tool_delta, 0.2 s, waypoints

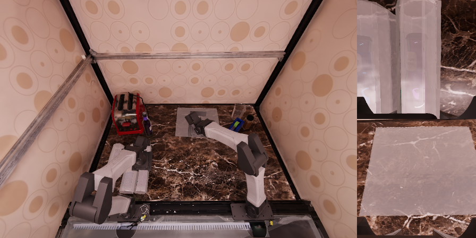R 111 802 539, 5 78 63, 100 -1 -6, 50. L -197 851 327, -1 97 25, 100 0 1, 52. Camera 876, 0 77 64, 100 0 0

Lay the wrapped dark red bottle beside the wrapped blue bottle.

R503500512500497499501 L499500501500499500460
